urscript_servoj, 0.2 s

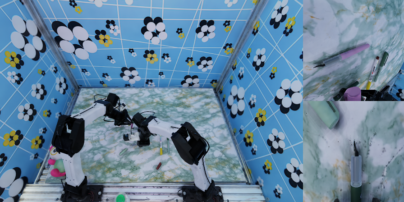R joints 46 118 83 -45 -13 -51, 265 23 21, -5 28 -96, 99 13 -1, 35. L joints -15 114 82 -43 42 -31, 372 85 85, -2 -69 -72, 17 -72 68, 17. Camera -100 -45 895, 62 0 -78, 1 -100 0
servoj([0.8113, 2.0681, 1.4404, -0.7779, -0.2301, -0.8939]) # right
rq_move(163) # right
servoj([-0.2603, 1.9911, 1.4275, -0.7447, 0.7362, -0.5384]) # left
rq_move(211) # left

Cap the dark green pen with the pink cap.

servoj([0.8108, 2.0789, 1.4027, -0.7180, -0.2267, -0.8922]) # right
rq_move(161) # right
rq_move(255) # left
